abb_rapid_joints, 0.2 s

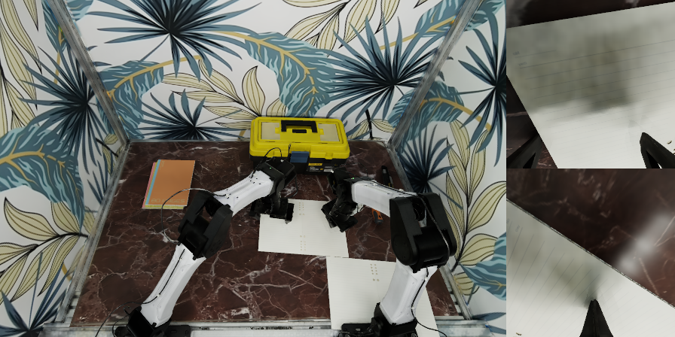R joints 10 109 67 -45 0 71, 335 -241 15, 4 2 -100, -87 -50 -5, 0. L joints -42 141 120 -64 6 -29, 359 -37 21, -2 -14 -99, -22 -97 14, 95. Camera -116 48 897, 62 -2 -78, -1 -100 1
T_ROB_R: MoveAbsJ [10.2,108.8,66.6,-44.7,0.2,70.9], vmax, fine, tool0;
T_ROB_R: g_MoveTo 0.0;
T_ROB_L: MoveAbsJ [-41.6,140.7,120.1,-64.3,6.4,-29.3], vmax, fine, tool0;
T_ROB_L: g_MoveTo 94.8;

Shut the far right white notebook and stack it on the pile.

T_ROB_R: MoveAbsJ [10.1,113.0,64.3,-41.4,0.1,70.9], vmax, fine, tool0;
T_ROB_L: MoveAbsJ [-43.5,140.7,125.1,-64.9,12.7,-28.5], vmax, fine, tool0;
T_ROB_L: g_MoveTo 94.6;
